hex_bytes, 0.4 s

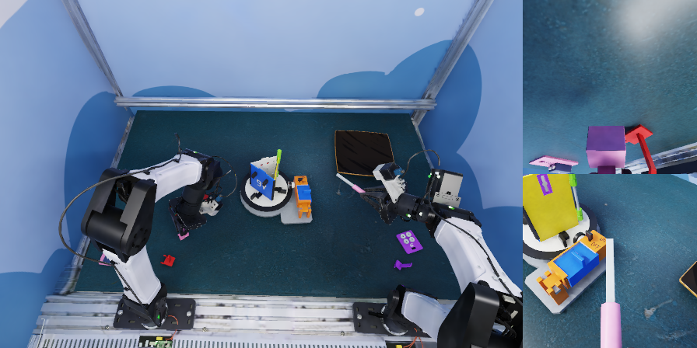R 282 681 402, -64 49 60, 69 3 72, 11. L -231 780 341, -36 89 -28, 61 0 -79, 10. Camera 847, 0 82 57, 100 0 0

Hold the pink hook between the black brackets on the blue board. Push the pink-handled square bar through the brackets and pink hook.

87858C7A48388027EAFFF91C84670183AB157A3FFF
